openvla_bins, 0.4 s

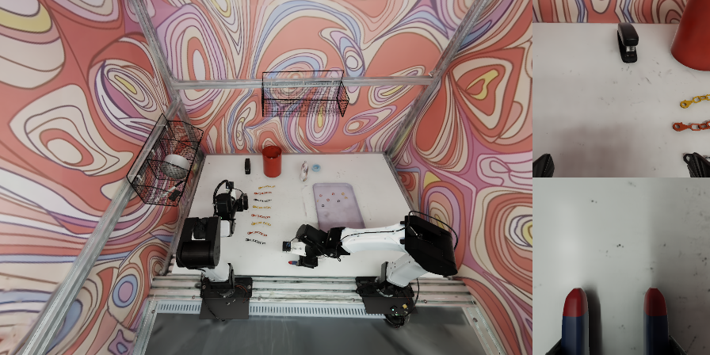R 136 334 834, -40 54 74, 8 -78 62, 63. L -147 86 966, 9 -45 89, 100 2 -10, 92. Camera 880, -4 -63 -78

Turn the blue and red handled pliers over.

128 128 128 128 128 128 121 128 128 128 128 128 128 255
